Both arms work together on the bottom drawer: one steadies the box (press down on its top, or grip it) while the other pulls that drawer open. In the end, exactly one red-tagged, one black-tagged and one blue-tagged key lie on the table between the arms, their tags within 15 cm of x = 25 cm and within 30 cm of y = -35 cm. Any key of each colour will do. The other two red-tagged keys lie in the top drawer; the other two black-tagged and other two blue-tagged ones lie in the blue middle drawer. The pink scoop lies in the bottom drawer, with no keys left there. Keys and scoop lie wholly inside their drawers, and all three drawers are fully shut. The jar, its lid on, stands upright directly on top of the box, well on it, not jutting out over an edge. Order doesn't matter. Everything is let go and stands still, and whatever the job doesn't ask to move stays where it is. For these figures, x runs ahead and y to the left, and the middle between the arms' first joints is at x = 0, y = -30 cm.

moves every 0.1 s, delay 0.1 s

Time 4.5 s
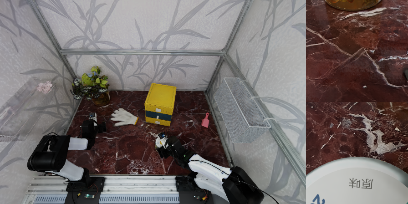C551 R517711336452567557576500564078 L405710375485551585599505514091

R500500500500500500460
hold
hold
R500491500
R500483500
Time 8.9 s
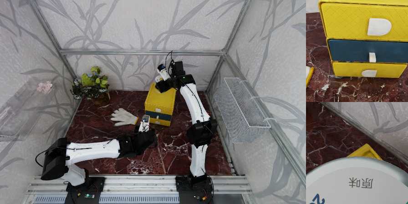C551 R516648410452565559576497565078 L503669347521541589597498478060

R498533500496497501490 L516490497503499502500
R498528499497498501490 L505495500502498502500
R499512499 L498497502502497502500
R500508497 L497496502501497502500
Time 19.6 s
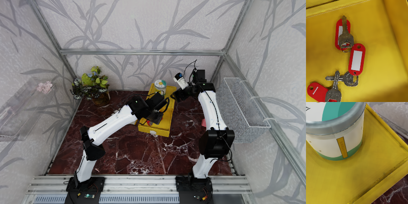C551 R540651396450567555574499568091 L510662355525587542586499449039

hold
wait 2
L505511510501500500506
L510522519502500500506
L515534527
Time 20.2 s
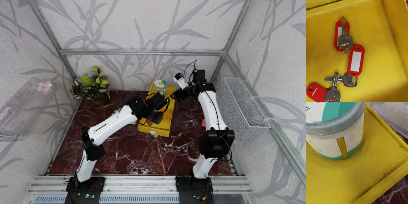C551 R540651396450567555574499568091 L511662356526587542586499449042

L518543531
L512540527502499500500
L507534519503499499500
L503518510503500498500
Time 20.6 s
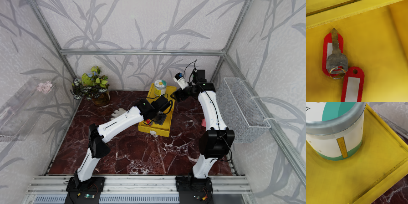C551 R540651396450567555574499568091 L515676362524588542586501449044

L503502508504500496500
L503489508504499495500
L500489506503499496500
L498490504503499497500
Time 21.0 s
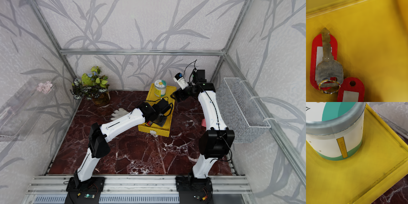C551 R540651396450567555574499568091 L517681363524588542586502448044

L498490504503499497500
L496496503502499498500
L496499503
L496503502
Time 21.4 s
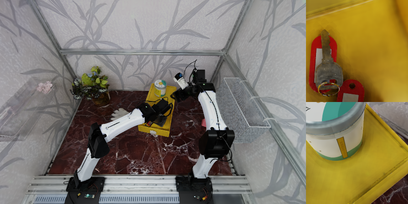C551 R540651396450567555574499568091 L516681363525587543586501449044

L497506502
L497506501
L497506501
L497506500499500501460
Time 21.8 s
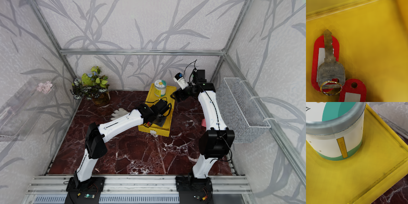C551 R540651396450567555574499568091 L517681364527585545586500449044

L497506500499500501460
L497506498499500501476
L497506498498500502480
L497506498498500502480
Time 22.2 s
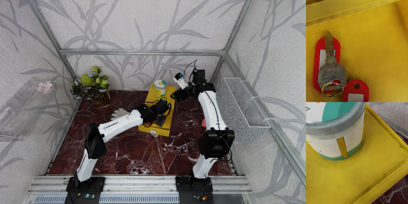C551 R540651396450567555574499568091 L517681364527585546586500449021

L497506498498500502480
L498496498
L498487498
L499479499
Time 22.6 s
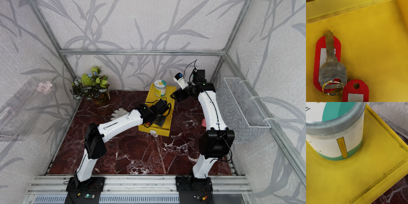C551 R540651396450567555574499568091 L516681364526585545586500449021

L503474502
L503484502
L502496501
L501505501
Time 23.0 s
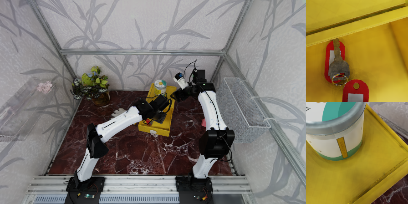C551 R540651396450567555574499568091 L516673364527585545586500449021

L503505502
L505503503
L506501504
L506500504
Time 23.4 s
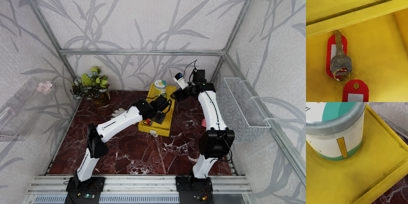C551 R540651396450567555574499568091 L515674363525587543586501449021

L505498503
L503497502
L502497501
L502497501
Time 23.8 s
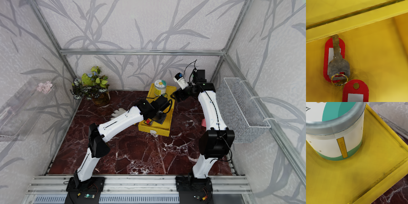C551 R540651396450567555574499568091 L516674364525586544586501449020

L502497501
L501498501
L501498501
hold
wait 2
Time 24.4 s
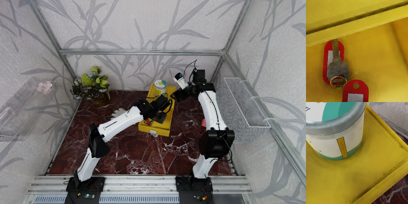C551 R540651396450567555574499568091 L516674364526586544586500449020

L499486495502500498490
L498472491503500496490
L494452482506500493490
L489432475508499490490
L478433457507499491490
L468449444504499495490
L460477437499499501490
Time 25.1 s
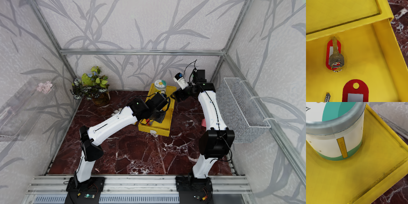C551 R540651396450567555574499568091 L512657354534580549585496447020

L460494438497498505490
L459505439496497507490
L457507439496497507490
L457518444497496506490
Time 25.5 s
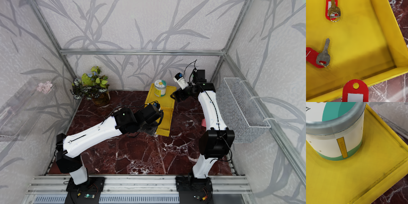C551 R540651396450567555574499568091 L504656336532583546584497446020

L458528450497496505490
L469546468499495504490
L482557483500495502490
L494563496502496499490
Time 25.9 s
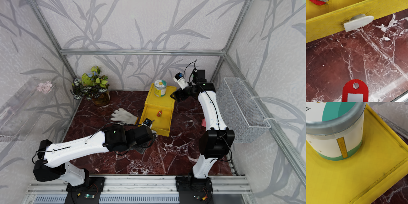C551 R540651396450567555574499568091 L492667320526587542584501446020

L501562502503497496490
L505558504503498494490
L508555505504498492490
L509551505504498492490
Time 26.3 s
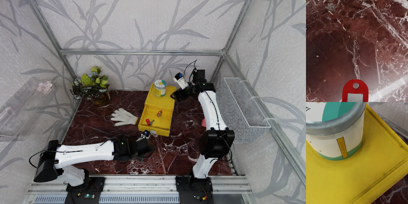C551 R540651396450567555574499568091 L489694318522588541585503448020

L509551504504498494490
L508543504503498495490
L507535504503499496490
L505526504503499496490
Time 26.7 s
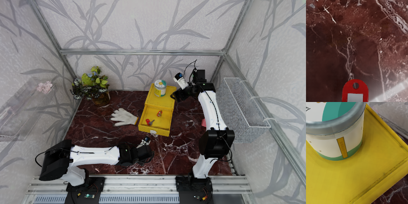C551 R540651396450567555574499568091 L491708318524588542585502448020

L503523503503499497490
L500521502
L498519501
L496512501502499501515
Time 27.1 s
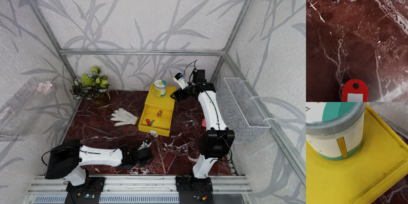C551 R540651396450567555574499568091 L493715319527586543585499448020

L495508501502499501515
L493505500501499502513
L492506500501499503500
L491507499501499504500
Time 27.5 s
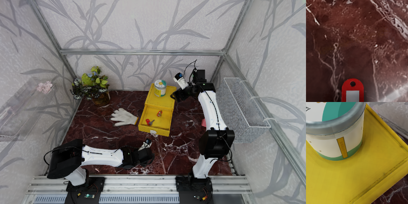C551 R540651396450567555574499568091 L494716319529585543585497448034

L491507499501499503500
L491506499501499503500
L493505499
L497501500
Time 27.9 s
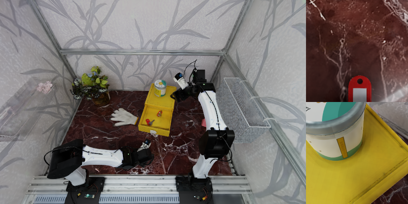C551 R540651396450567555574499568091 L492717319527586544586500449034

hold
hold
hold
R500500500500500500460 L499485499
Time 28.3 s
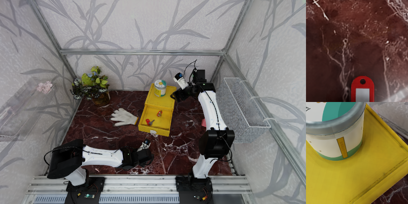C551 R540651396450567555574499568091 L492717320526585545586500449034

R500500500500500500460 L499470499
R500500500500500500460 L502446500
R500500500500500500460 L508424501
R500500500500500500460 L510414501503499496500
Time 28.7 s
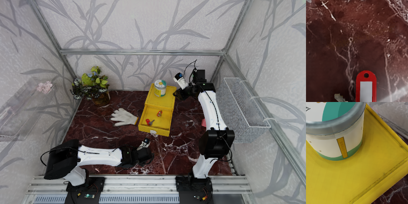C551 R540651396450567555574499568034 L491710320524586545586502450034

R500500500500500500476 L505418500505497498500
R500500500500500500495 L504434504514491497540
L506445510521485495540
R491506498499500500500 L508456518528481492522
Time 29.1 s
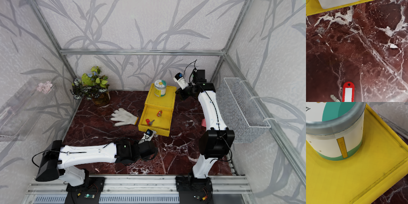C551 R540651396450567555574499568000 L498685321528578555589500454073

R482513496498501499500 L513460526533478489500
R476520495497501498500 L517468539531479488500
R473521496498501497500 L520469547529481487500
R482520500 L520470554522487488500
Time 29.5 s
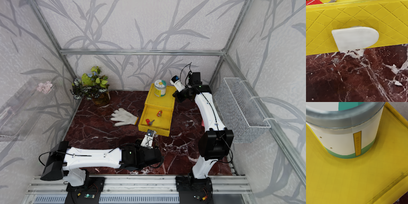C551 R535656393451570552573501568000 L501680327522560577595506469073

R491520503501503498500 L519471558516492489500
R498517506503503499500 L518475558511497492500
R500514507503502500500 L520478555508500494500
R501509507504501500500 L523481553507502495500
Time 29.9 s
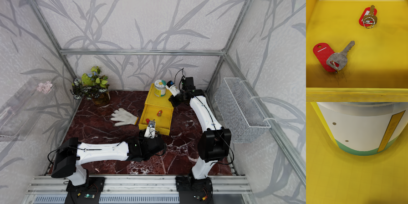C551 R531664392452572551574501568000 L504677344516548586598504480073

R501508506503501500500 L524483553506503495500
R501509504 L524484552506504495500
R501508502 L524484552506505495500
R501509501 L523484547505505496500
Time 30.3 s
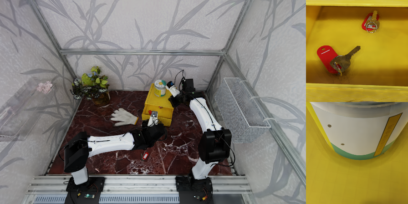C551 R530665394452569554574499567000 L508676363515543589598504482073

R501509500 L522484542504505496500
R502509500 L521486534504505496500
R502509500 L519488529503505496500
R501509499 L516490524503505496500
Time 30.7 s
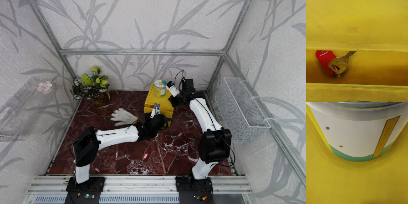C551 R530665394452569555574498567000 L511676373515542590598503482073

R501508499 L515490521502505496500
R501508499497500499500 L512489514502504496500
R502508498497500499500 L511488509502504497500
R501508498497500499500 L510488506502504497500
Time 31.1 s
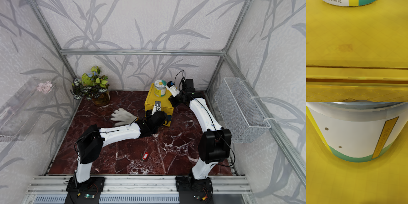C551 R530665394452568555574498567000 L513677378516542589598503481073

R501508498 L510488505502503497500
R500508498 L509488505502503496500
R500508498 L509488505502503496500
R500507498 L504496490502503497500
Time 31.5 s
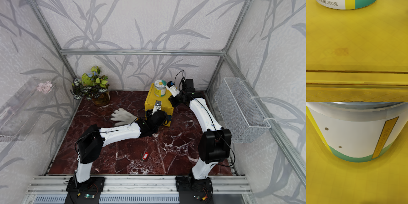C551 R530665394452568555574498567000 L514676378518541589598503479073

R500507498 L499504475502502498500
R500507498 L493525462
R500507498 L490535454
R501507498 L493542467502499496486
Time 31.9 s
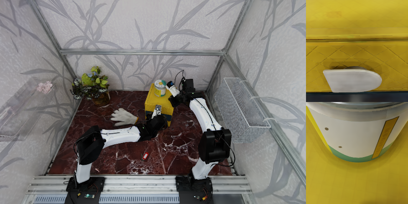C551 R530665394452568555574498567000 L513687370520543588597506476073

R500507498 L495546485503497493486
R500506498 L498548502504496492491
R500506498 L499559509503496494500
R500507498 L498549514502496496500
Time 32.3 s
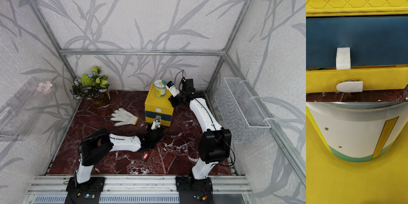C551 R530665394452568555574498567000 L514701365522542588597504475060

R500507498 L499532518502497496500
R500507498 L500508514503498495500
R501506498 L502496508503499495500
R501506498 L504493502502500496500
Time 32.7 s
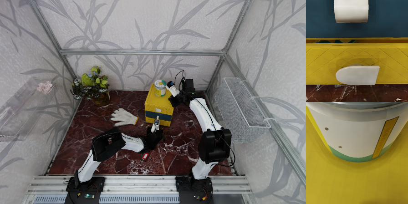C551 R530665394452568555574498567000 L512714370519541589598503478060

R500507498 L504495499
R500506498 L502497499
R500506498 L502498499
R500506498 L501499498
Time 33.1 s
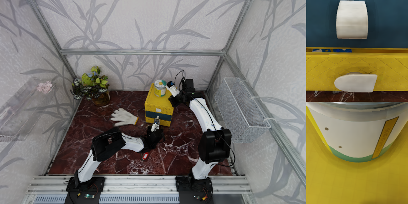C551 R530665394452568555574498567000 L513712371520540590598501478060

R500506498 L501499498
R500506498
R500506498
R500506498
R500506498
R500507498
R500506498 L501499508
R501506498 L503499516
R500507498 L506499520
R500506498 L503503523
R500506498 L500510518499500504500
R501506498 L499513513498501505500
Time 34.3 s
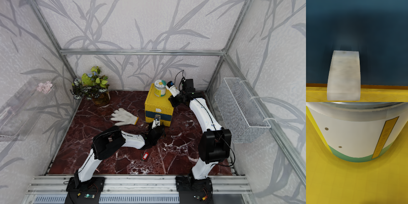C551 R530665394452568555574498567000 L515709376521537591598496479060

R500507498 L499513507498501505500
R500507498 L498512504498501505500
R500506498 L498511503498500505500
R500507498 L498511503498500504500
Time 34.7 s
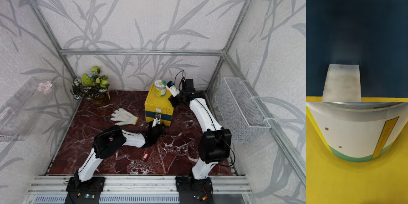C551 R530665394452568555574498567000 L516709378521538590598497478060

R500507498 L498511503499500504500
R500506498 L498510503499500503500
R500507498 L498509503499500503460
R500506498 L498504503499500502460
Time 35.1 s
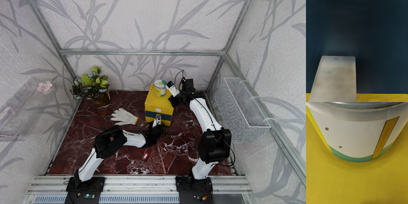C551 R530665394452568555574498567000 L515712378520539590598500478041

R500507498 L499500502500500500460
R501506498 L501499501500501500464
R501507497 L501499501500501500464
R500507497 L501499501500501500464
